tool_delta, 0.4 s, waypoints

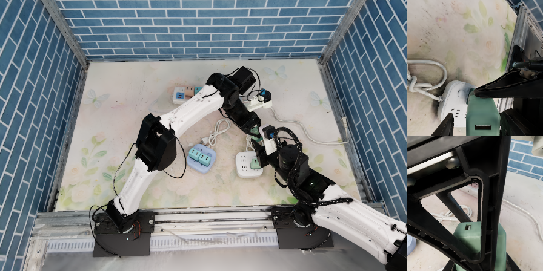R 200 756 381, -39 35 85, 88 -12 45, 40. L 185 741 401, 63 72 -30, 32 -59 -74, 47. Camera 901, 1 89 46, 100 -1 0

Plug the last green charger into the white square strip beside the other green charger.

R500500500500500500460 L503503496502502502501
